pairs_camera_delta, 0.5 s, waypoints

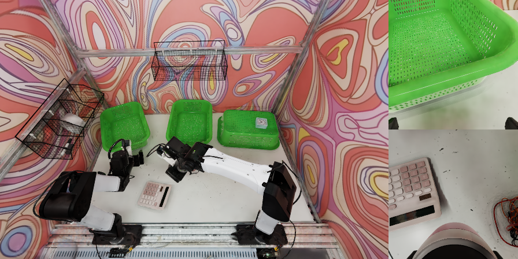R -82 175 735, -38 38 84, 52 -66 53, 60. L -338 125 918, -11 -41 91, 99 -5 10, 91. Camera 853, -3 -65 -76

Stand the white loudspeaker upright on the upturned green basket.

R: position x=+124 y=-150 z=+102 rotation rx=+0.8 ry=+17.8 rz=+21.6 grip=-6 | L: position x=+0 y=+0 z=+0
